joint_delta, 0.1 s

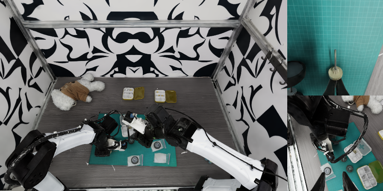R joints 50 72 67 -42 -12 -13, 201 -12 244, 28 64 -71, 92 -39 1, 26. L joints -36 94 51 -42 2 54, 211 138 21, 1 -5 -100, -100 1 -1, 1. Camera -109 -33 892, 62 -3 -79, -2 -100 2

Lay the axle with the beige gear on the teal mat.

R500501500497501502499 L501501502496501501499
